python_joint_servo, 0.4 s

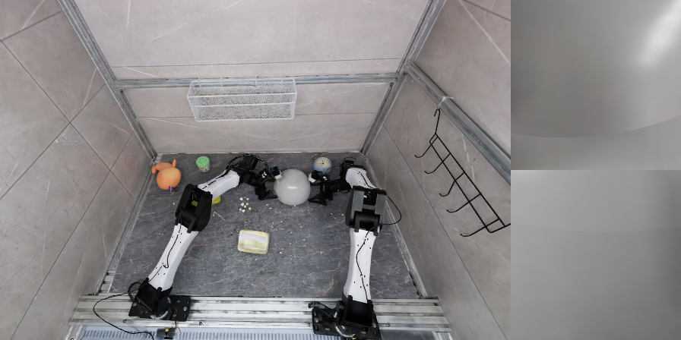R joints -8 150 121 -63 -51 -90, 505 -246 14, 11 78 -62, 99 -16 -3, 93. L joints -26 152 126 -30 40 42, 505 -66 31, 10 -77 -63, -99 -14 1, 94. Camera -99 -57 876, 64 8 -76, 8 -100 -4
right.servo_j([-0.148, 2.616, 2.118, -1.094, -0.898, -1.572])
right.gripper.move(0.093)
left.servo_j([-0.454, 2.648, 2.198, -0.515, 0.704, 0.734])
left.gripper.move(0.094)

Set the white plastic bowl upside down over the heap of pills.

right.servo_j([-0.112, 2.500, 1.933, -0.885, -0.918, -1.409])
right.gripper.move(0.094)
left.servo_j([-0.478, 2.630, 2.106, -0.352, 0.651, 0.604])
